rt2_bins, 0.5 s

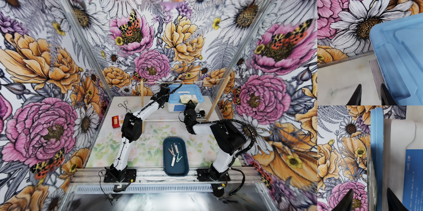R 475 -210 187, 96 -29 0, 0 0 -100, 50. L 577 6 185, 85 -14 -51, -22 -97 -10, 30. Camera -67 58 795, 65 -1 -76, -1 -100 0

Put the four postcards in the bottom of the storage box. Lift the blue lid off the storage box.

0 128 128 128 128 128 126 235 128 128 128 128 128 128 138
